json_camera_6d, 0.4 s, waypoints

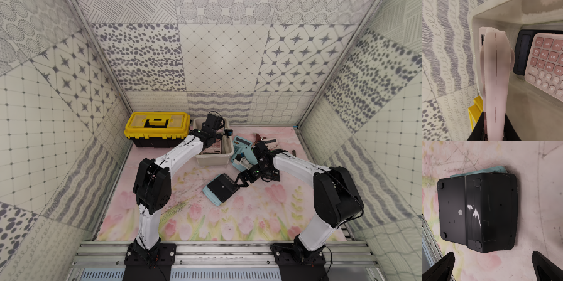R 149 207 776, -60 59 54, 61 -10 78, 91. L -12 -58 825, -2 -26 97, -1 97 26, 15. Camera 799, 0 -63 -77
{"right": {"position": [0.149, 0.207, 0.776], "rotation": [-0.516, -0.802, 0.301, 0.614, -0.101, 0.783], "gripper": 0.091}, "left": {"position": [-0.012, -0.058, 0.825], "rotation": [1.000, 0.002, 0.017, -0.006, 0.966, 0.260], "gripper": 0.015}}

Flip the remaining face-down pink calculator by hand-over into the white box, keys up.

{"right": {"position": [0.125, 0.222, 0.792], "rotation": [-0.500, -0.810, 0.306, 0.626, -0.094, 0.774], "gripper": 0.092}, "left": {"position": [-0.012, -0.041, 0.870], "rotation": [1.000, -0.005, -0.002, 0.006, 0.956, 0.293], "gripper": 0.000}}
